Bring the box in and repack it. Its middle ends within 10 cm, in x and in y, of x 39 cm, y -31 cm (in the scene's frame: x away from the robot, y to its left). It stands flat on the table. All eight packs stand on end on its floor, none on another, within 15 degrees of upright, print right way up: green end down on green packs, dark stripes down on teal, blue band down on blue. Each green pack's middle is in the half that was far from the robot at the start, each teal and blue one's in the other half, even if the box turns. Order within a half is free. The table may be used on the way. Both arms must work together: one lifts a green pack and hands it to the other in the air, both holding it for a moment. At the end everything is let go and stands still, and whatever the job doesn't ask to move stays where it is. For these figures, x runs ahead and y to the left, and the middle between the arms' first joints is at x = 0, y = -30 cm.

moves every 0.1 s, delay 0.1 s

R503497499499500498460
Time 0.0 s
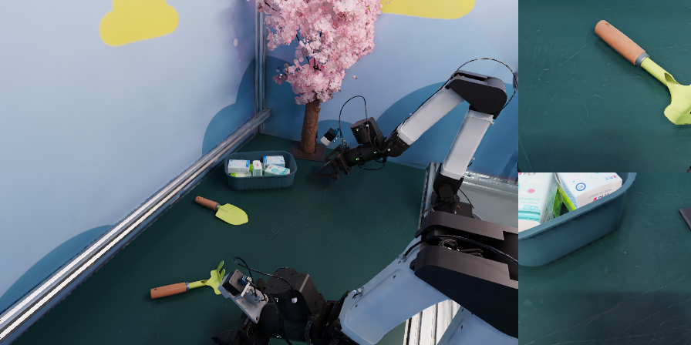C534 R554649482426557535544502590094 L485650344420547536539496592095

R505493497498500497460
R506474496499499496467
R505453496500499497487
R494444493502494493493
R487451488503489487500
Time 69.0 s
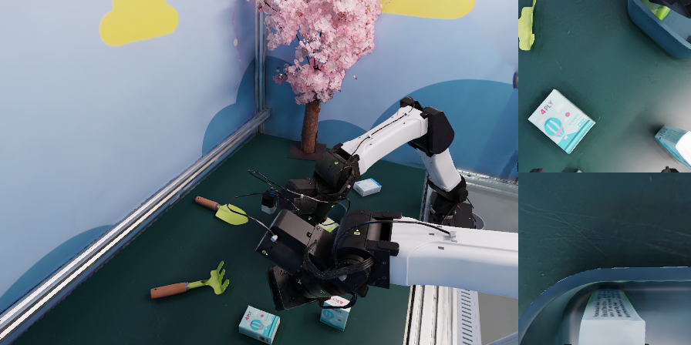C534 R519650396462590520545499589035 L517625344482584552594500533069

R501467503
R498449501
R500441506500496504500
R508447513500492504500
R526463531501485503500 L502501506500504500507
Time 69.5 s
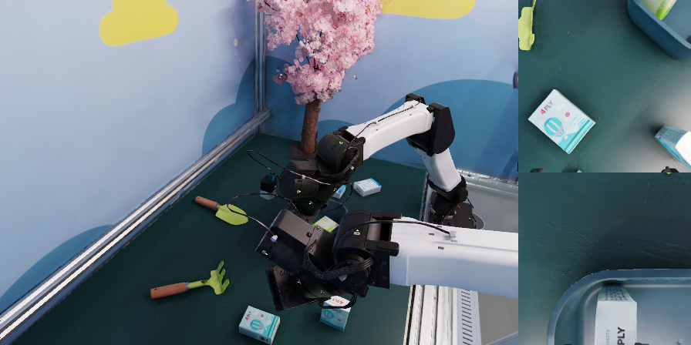C534 R518638396461590519544500590035 L517625344482584552594500533069

R535468543501480506500 L504501511499507501507
R541472556500476508500 L508503526497516502500
R537471556499473512500 L512503539496524503500
R536475552499471513500 L514502553495532505500
R537479549500469512500 L514500560494537507500
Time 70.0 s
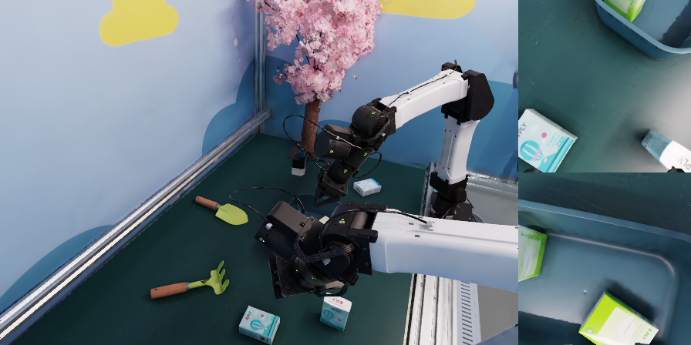C534 R540633417460591510524500597035 L521629352494586551599497516075

R538481548500467511500 L516501564494540508500
R540482548500466511500 L518503564493541507500
R542483547501466511500 L520505561492542506500
R544485545501465511500 L521506559491542506500
R540487539501468509500 L523512557491543505500
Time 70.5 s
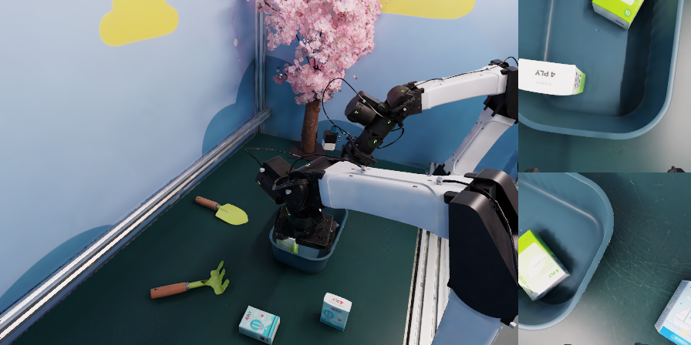C534 R560629442451587495497504600035 L528632381515590542593501464075

R537490532501470508500 L524517555490543504500
R526493518501476506500 L522520547490539504500
R518493509501480505500 L520520539490535503500
R508493499500486504500 L516514524492525502500
R502492498500491504500 L511508514494518502500
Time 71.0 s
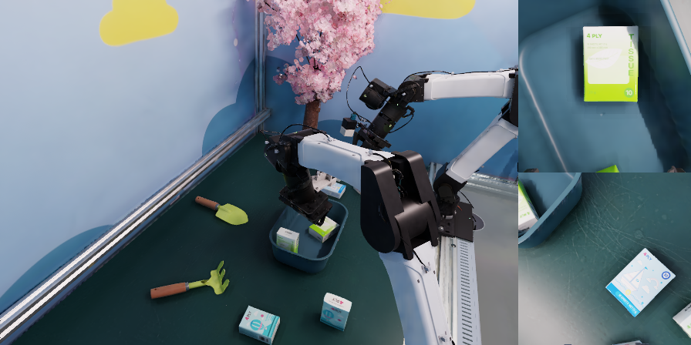C534 R573627456449585485476503597035 L534639408527593525565502424075

R498492498500494504500 L508503500494510501500
R497492499500496503500 L505500495495506501500
R497492500500497503500 L504500492496504500500
R497492500500498503500 L504501493496503500500
R497492501500498503500 L503501494496502500500
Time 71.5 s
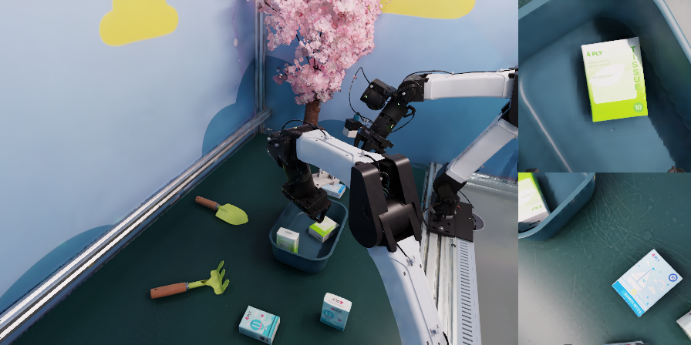C534 R574627455449584482471503596035 L536641411528594521556502417075

R497494501 L503501495496502500500
R498496501 L503501496497502500500
L503501497
L502501498
hold
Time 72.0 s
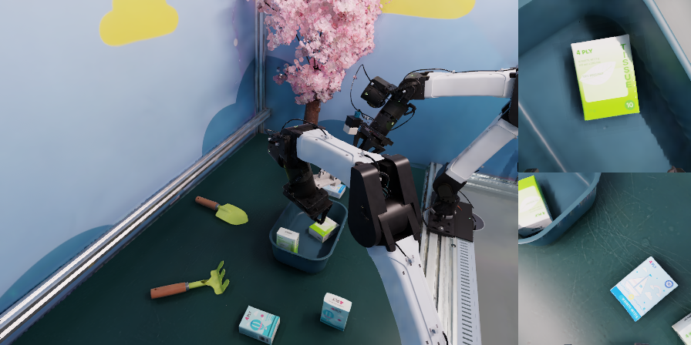C534 R573625455447583481469502595035 L536641409528594517555499416075

hold
hold
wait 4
L503506503498494498500
L506512505496489496500
L509518506493485494500
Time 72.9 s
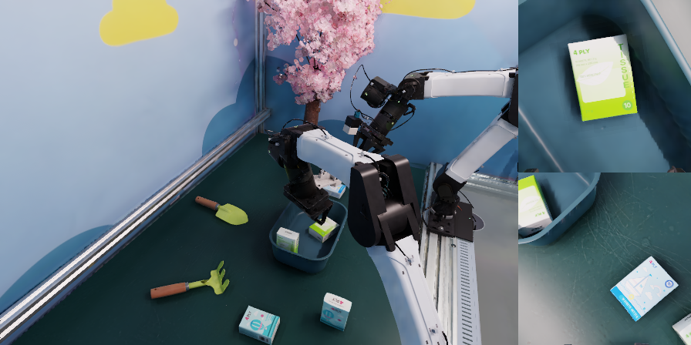C534 R573625455447583481469502595035 L537641409528595516555498417075

L510521507493484494500
L508516506495488495500
L505508505498492497500
L505510505500495498500
L506515507502496498500
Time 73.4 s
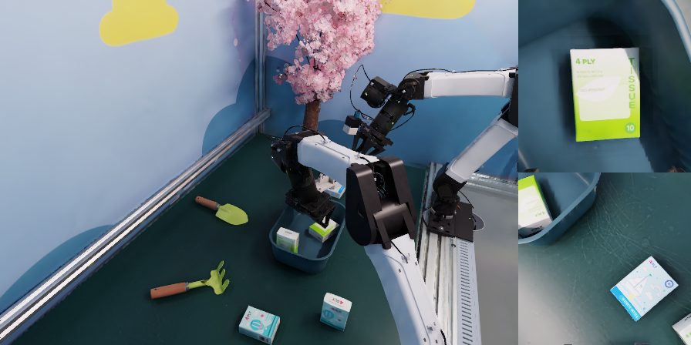C534 R573625455447583481469502595035 L539646411530595513565490424075

L511529508501497498500
L515538510502497498500
L515534510502498498500
L512529509502498498500
L506516508502497498500
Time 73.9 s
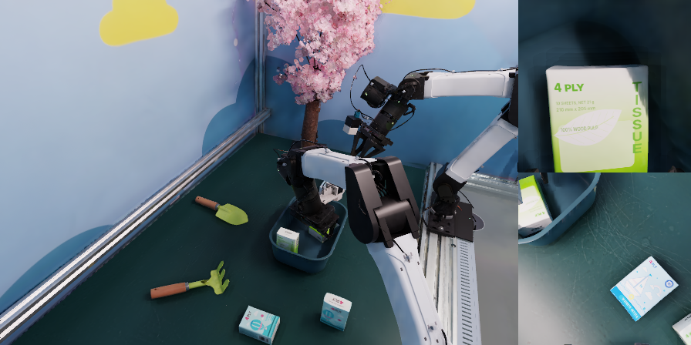C534 R573625455447583481469502595035 L543658412530595512565488425075

L503508505502497498500
L503504503501497498500
L503503501501498498500
L504503500500498498500
L504503499500498497500
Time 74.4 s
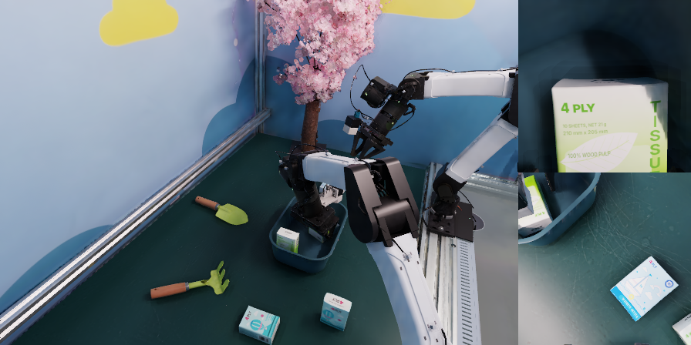C534 R573625455447583481469502595035 L544660413530595513565490425075

L503501500500498498500
L503500501
L502500500500499499467
L502500499500500499467
L502500498500500499482
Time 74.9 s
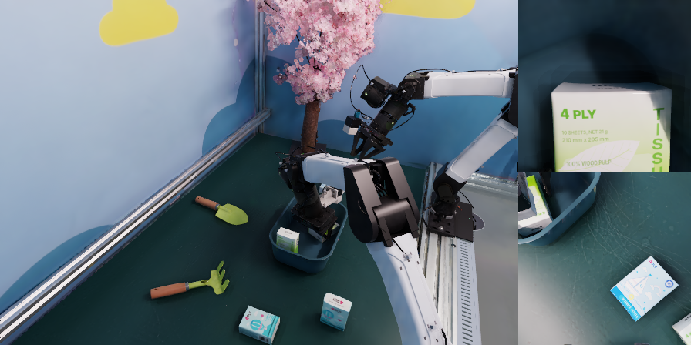C534 R573625455447583481469502595035 L544661413531594514567489426053

hold
hold
hold
L501499498
L501499498
L501493496498500499500
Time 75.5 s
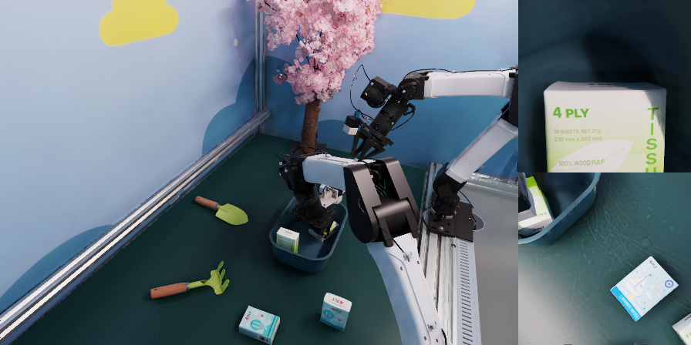C534 R573625455447583481469502595035 L544661413531594514567489426045

L502486495
L503468494497500499500
R500500500500501500500 L502450495
R497498496497504499515 L499435501503500499500
R494497491494507499515 L499430502506499498500
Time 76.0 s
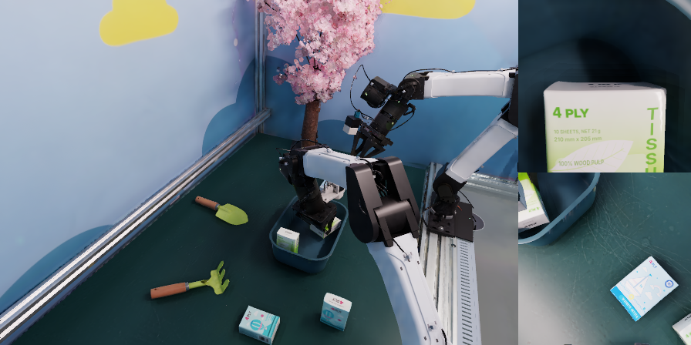C534 R573625455447583481469503595038 L545655413532594513567487427045

R487492480487514499508 L496440497512495493500
R480489468481518499500 L494448493518492489500
R472483456474524499500 L487453486525487484500
R467477450469529500500 L480453489533483481500
R464473446466533500500 L478453491537481480500
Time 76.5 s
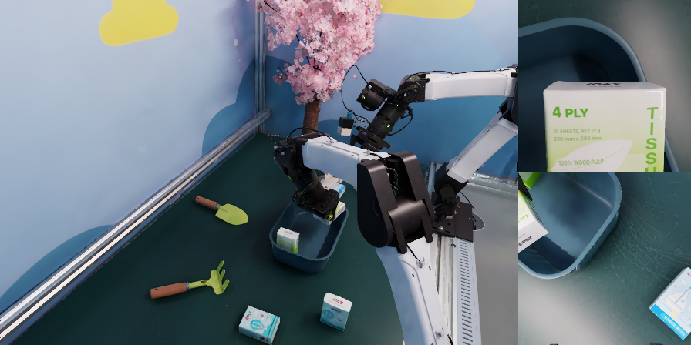C534 R567624444448581473485522596049 L545641408543586527572486432045

R462470446465535501500 L478452495539482481500
R461470446465535501500 L481454498537484484500
R460470447465535501500 L483456499534486486500
R464473454468532501500 L486462502527490491500
R467477460471529501500 L488466504521494495500
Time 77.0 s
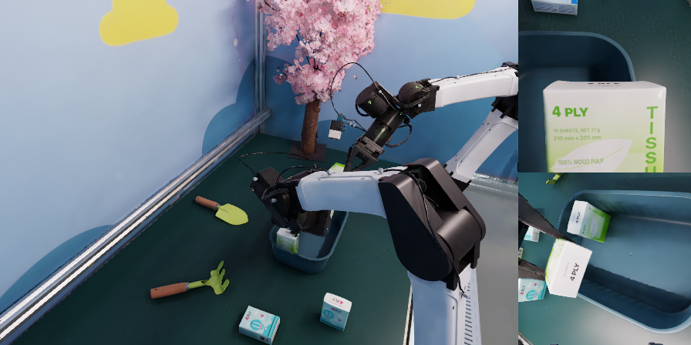C534 R556616419440570462517558580049 L539634398550560563584484449045

R473483473479522501500 L490471507516497500500
R479487481486516502500 L493476505511499502500
R485489493492511503500 L493479504509499503500
R488489498496507505500 L493480503508499504500
R491490500498504505500 L493481503507499504500
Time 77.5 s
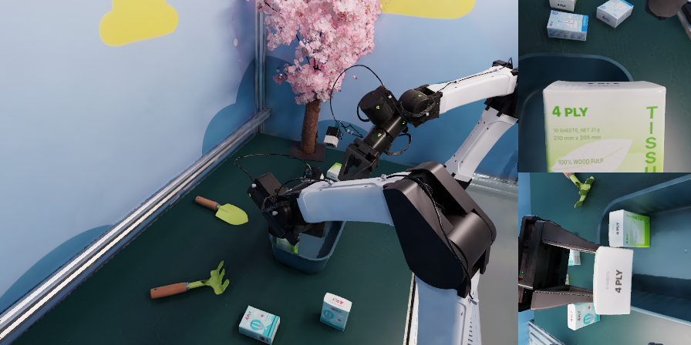C534 R550614409435565461534572561049 L538631399550551570585484451045

R492491500499502505500 L493481502507499504500
R493492499500502505500 L493481502507499504500
R494493499500501505500 L494483502506499504500
R495494499500501504500 L496489502504500503500
R497496500 L498496501
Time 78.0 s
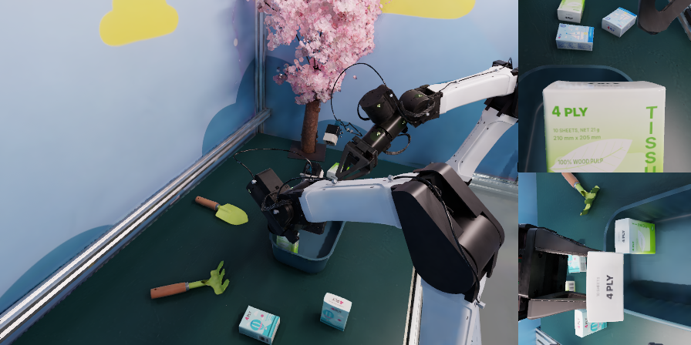C534 R548612409432562462534574559049 L537627399548548573586489451045

hold
hold
hold
R501501500
R501501500
R501501500
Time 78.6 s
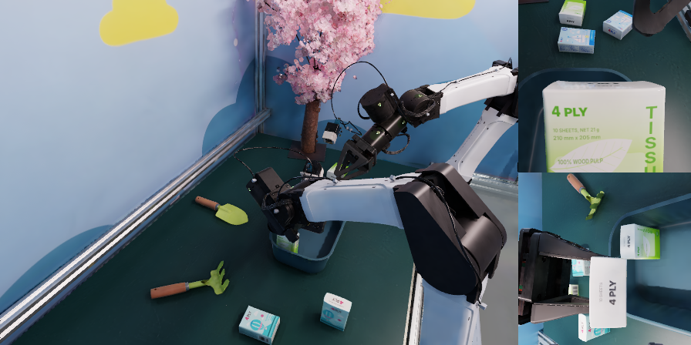C534 R548611409430561462533574559049 L537626400548548574586490451045

hold
R502501500
R501501500
hold
hold
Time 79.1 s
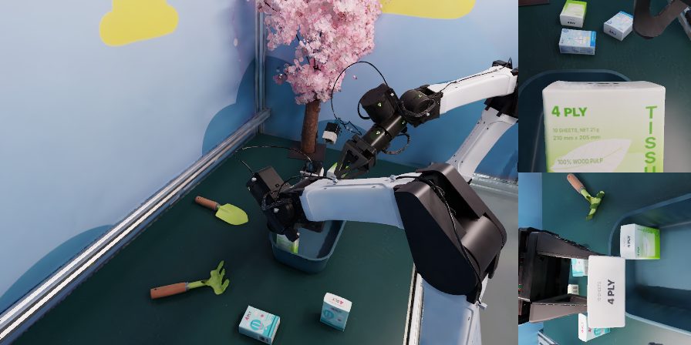C534 R548611409430561462533574559049 L537626400548548574586491450045

hold
L500502500
L500502500
hold
L500502500
L500502500
R493502500
R486502500501500501500 L500502500
R474511495
R463515490
R463513488501500504500
R469507489500501505500
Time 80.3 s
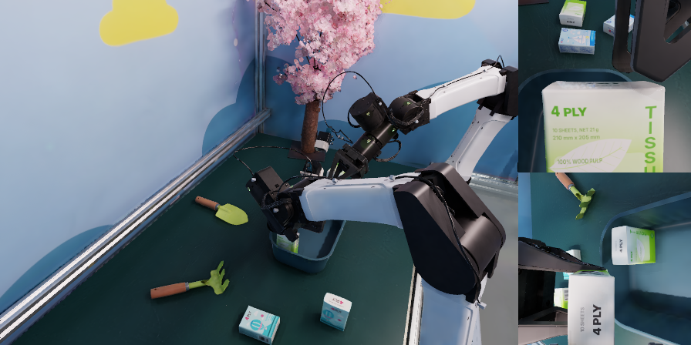C534 R543618407433564462535572560049 L537626400548548574586490450045

R479497494500501505500
R485492498499502505500
R488491500499502504500
R490492500499501503500
R491493500500501503500
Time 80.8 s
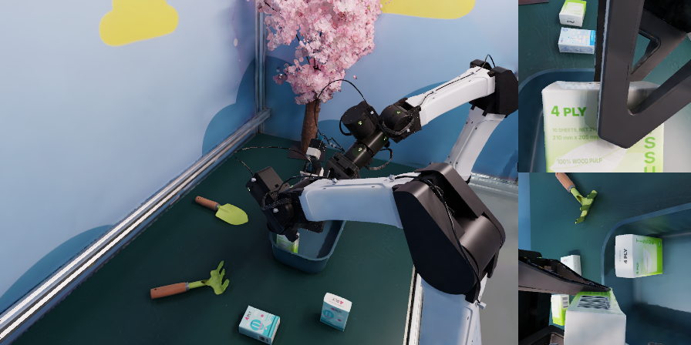C534 R538621405432563462534572560049 L537626400548548574586490450045

R491493500
R492495500
R495497500
R498499500500501500467
R499500500500500500467
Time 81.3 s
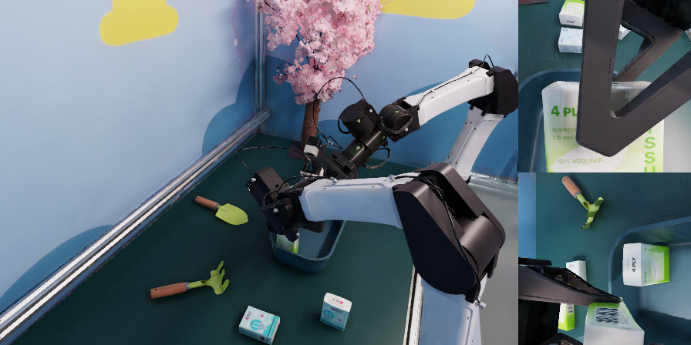C534 R536619405430561463532573560042 L537626400548548574586490450045

R500500500500500500482
hold
hold
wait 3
L501500500500500500525
L501501499499500500525
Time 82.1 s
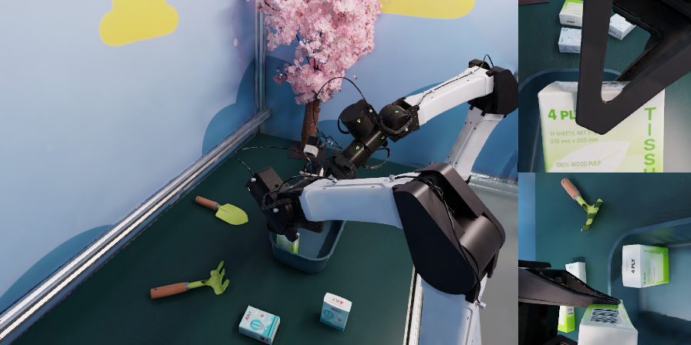C534 R536619405430561463533573559019 L536626400548548574586490450049

L499498494499501499515
L498496488
R501500500 L489488476
R501501501 L482480466499500499500
R501504500504501497500 L479478458498494499500
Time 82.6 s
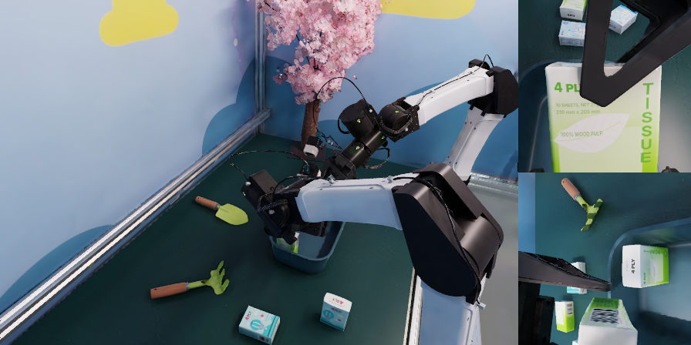C534 R536619405430561463533573560019 L533626396547549573587489452069

R502506500507501495500 L483482452495488498500
R502510496515502491500 L494494449491479497507
R503516495522503486500 L501503449487473497507
R504521491530503482500 L503514448484467496500
R507525492536503478500 L498518450482463497500
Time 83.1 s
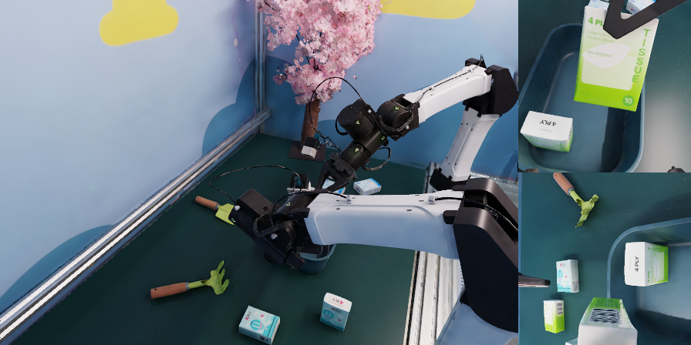C534 R534618400434569470535564569019 L528623377532555577595483474075

R509527493540504476500 L494521449481460496500
R510527496542504475500 L492522448481459496500
R511525500540504478500 L491523446481459496500
R513522504536505480500 L492525444481458496500
R514517511529505484500 L494526443480458496500
